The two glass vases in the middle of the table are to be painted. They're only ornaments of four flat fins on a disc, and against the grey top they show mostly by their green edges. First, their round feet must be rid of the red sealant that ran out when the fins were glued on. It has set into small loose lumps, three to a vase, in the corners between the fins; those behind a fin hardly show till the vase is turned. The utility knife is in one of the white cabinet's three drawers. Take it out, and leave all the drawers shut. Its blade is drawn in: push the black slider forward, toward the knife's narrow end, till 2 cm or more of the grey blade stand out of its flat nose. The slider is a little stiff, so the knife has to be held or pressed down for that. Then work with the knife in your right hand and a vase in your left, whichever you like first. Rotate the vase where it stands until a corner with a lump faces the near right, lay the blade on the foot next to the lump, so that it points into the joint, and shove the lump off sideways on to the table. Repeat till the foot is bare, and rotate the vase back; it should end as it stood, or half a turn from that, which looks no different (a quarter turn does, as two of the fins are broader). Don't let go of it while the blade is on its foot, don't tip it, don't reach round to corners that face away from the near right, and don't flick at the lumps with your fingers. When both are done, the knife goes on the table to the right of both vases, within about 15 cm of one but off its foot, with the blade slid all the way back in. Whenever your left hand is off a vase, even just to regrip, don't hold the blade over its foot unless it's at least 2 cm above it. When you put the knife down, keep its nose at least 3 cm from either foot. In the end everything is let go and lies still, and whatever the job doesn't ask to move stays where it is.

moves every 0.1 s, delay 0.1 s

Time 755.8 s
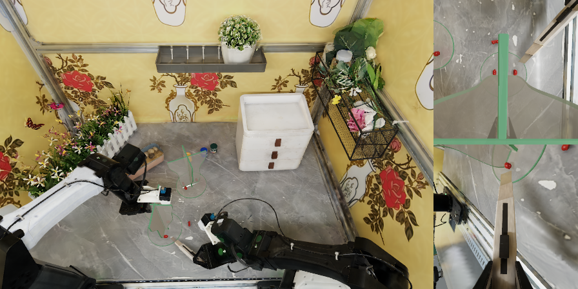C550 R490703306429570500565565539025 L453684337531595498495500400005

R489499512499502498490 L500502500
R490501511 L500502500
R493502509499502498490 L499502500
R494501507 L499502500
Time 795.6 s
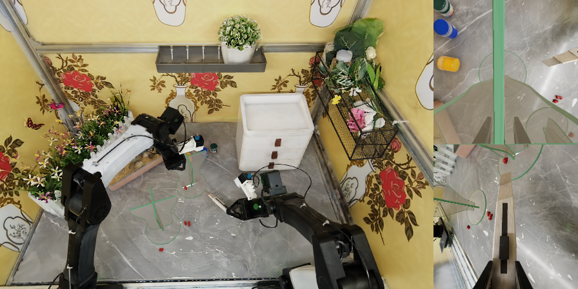C550 R517700344425564516564565541025 L474685380527596510538499408023

hold
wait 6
L500496500
L501492500501500499496
L501487500
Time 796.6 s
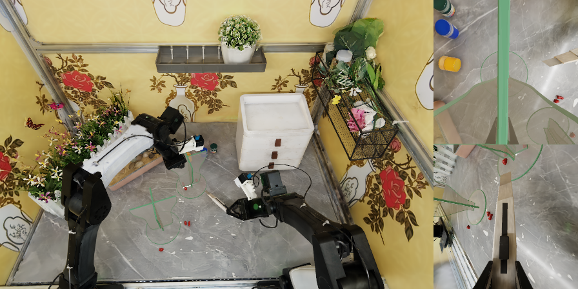C550 R517700344425564516564565541025 L474685380527596511538500408005

L501482501
L502482501502497499496
L503484502503494498496
L505485503505486497496
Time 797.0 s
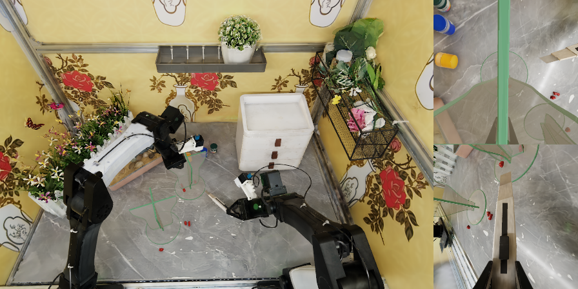C550 R517700344425564516564565541025 L474685379525596508539497408005

L505486503505479497496
L504486502506474498496
L503487503506471498496
L501487504506469498496
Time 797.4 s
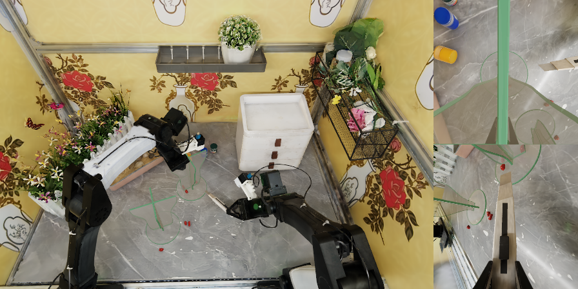C550 R517700344425564516564565541025 L475685378524596511550497414005

L499487505506468499496
L498487506505467499496
L496488506505466500496
L494488506505466500496
